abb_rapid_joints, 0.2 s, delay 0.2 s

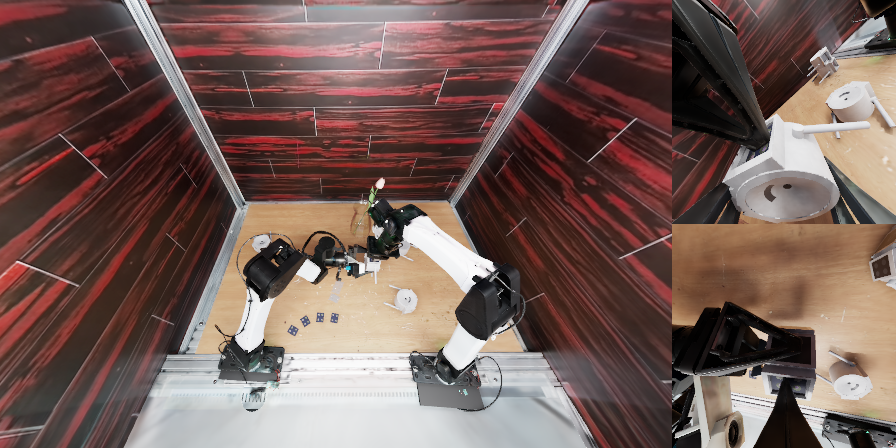R joints 31 104 95 -72 -9 31, 302 -86 165, 5 20 -98, 2 -98 -20, 0. L joints -35 125 54 66 53 48, 316 -82 117, 2 -100 -5, -72 2 -69, 72. Camera -58 26 795, 63 4 -78, 5 -100 -1
T_ROB_R: MoveAbsJ [31.1,104.0,94.9,-72.0,-8.6,31.0], vmax, fine, tool0;
T_ROB_R: g_MoveTo 0.0;
T_ROB_L: MoveAbsJ [-35.0,124.5,54.0,65.6,53.2,47.7], vmax, fine, tool0;
T_ROB_L: g_MoveTo 71.9;

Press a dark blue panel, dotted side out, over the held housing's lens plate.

T_ROB_R: MoveAbsJ [30.7,107.1,92.7,-70.9,-7.8,30.2], vmax, fine, tool0;
T_ROB_L: MoveAbsJ [-35.2,123.7,54.1,67.7,53.4,47.5], vmax, fine, tool0;
T_ROB_L: g_MoveTo 31.1;
